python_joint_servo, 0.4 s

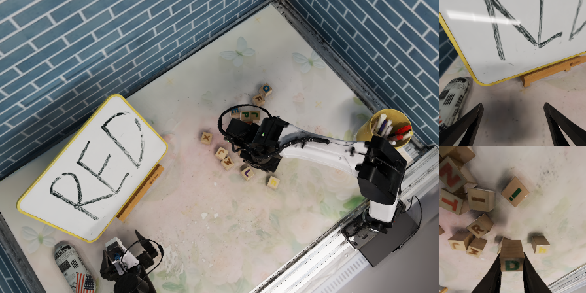R joints 27 113 88 -65 0 90, 331 -136 73, 0 0 -100, -89 -46 0, 29. L joints 3 90 20 43 5 4, 377 305 73, 90 -5 -44, -7 -100 -3, 94. Camera 201 97 1107, 22 -16 -96, -61 -79 -1
right.servo_j([0.477, 1.973, 1.529, -1.129, 0.001, 1.570])
right.gripper.move(0.029)
left.servo_j([0.059, 1.568, 0.351, 0.751, 0.092, 0.066])
left.gripper.move(0.094)

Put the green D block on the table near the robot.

right.servo_j([0.498, 1.948, 1.555, -1.191, 0.006, 1.553])
right.gripper.move(0.000)
